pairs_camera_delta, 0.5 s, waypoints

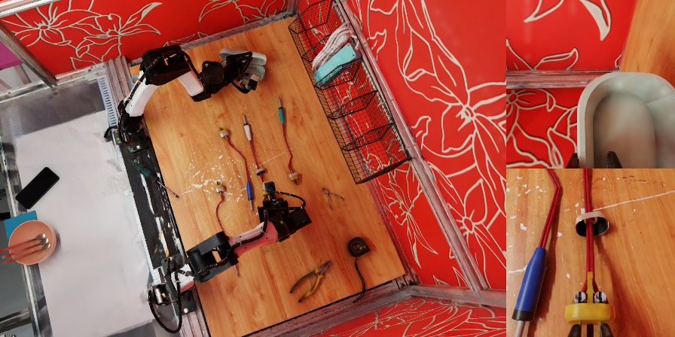R 53 103 1367, -19 -51 84, 97 -22 9, 14. L -15 -424 1472, 72 -65 24, -4 30 95, 18. Camera 1400, 1 -26 -97

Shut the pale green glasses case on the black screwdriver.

R: position x=+0 y=+0 z=+0 rotation rx=+0.2 ry=-0.2 rz=-0.1 grip=-7 | L: position x=-10 y=+30 z=-24 rotation rx=-14.6 ry=+4.2 rz=-9.8 grip=+1
